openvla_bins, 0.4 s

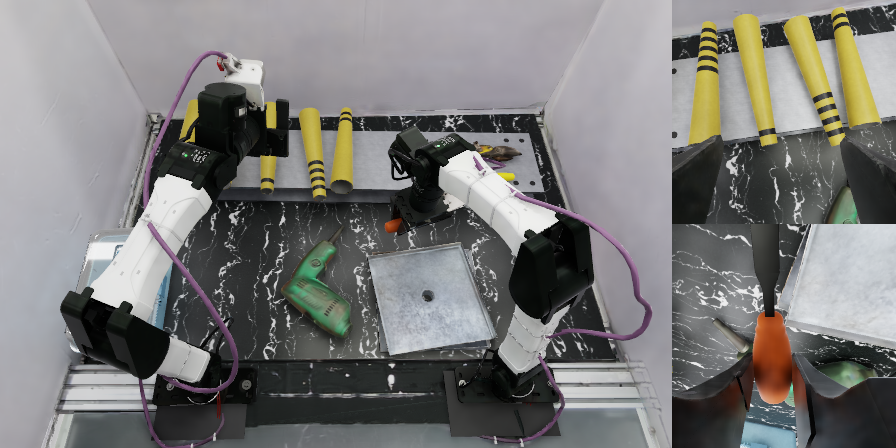R 141 -1 932, 3 41 91, 34 85 -39, 26. L -145 -178 827, 15 -55 82, 99 13 -9, 88. Camera 940, -1 -51 -86

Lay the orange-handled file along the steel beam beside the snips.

132 97 147 135 136 146 0 128 128 128 128 128 128 251
